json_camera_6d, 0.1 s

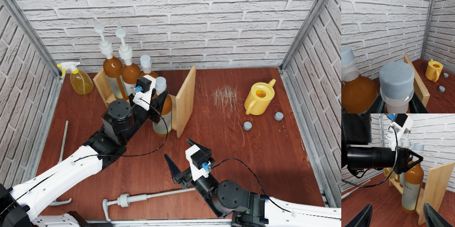R 24 103 628, -59 -69 41, 81 -52 28, 70. L -33 -69 703, 55 -68 49, 83 47 -30, 29. Camera 892, -3 -52 -86
{"right": {"position": [0.024, 0.103, 0.628], "rotation": [-0.015, -0.498, -0.867, 0.806, -0.519, 0.284], "gripper": 0.070}, "left": {"position": [-0.033, -0.069, 0.703], "rotation": [0.027, -0.572, -0.820, 0.834, 0.466, -0.297], "gripper": 0.029}}

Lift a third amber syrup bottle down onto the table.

{"right": {"position": [0.024, 0.103, 0.628], "rotation": [-0.015, -0.498, -0.867, 0.806, -0.519, 0.284], "gripper": 0.071}, "left": {"position": [-0.050, -0.066, 0.655], "rotation": [-0.049, -0.481, -0.875, 0.804, 0.501, -0.321], "gripper": 0.000}}
